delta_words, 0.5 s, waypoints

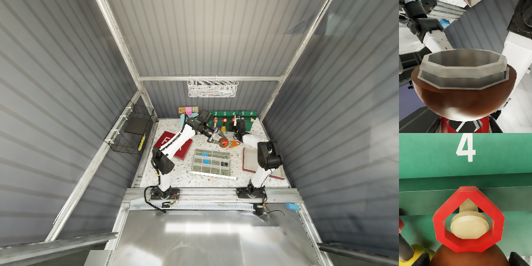R 293 744 671, 2 43 90, 100 2 -3, 66. L 138 565 370, 84 38 -38, 53 -44 73, 40. Camera 897, -1 79 61, 100 2 0

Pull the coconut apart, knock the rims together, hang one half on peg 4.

R right 1 down 12 away 9 tipaway 1 tipright 1 close 41 L up 2 tipaway 0 close 40
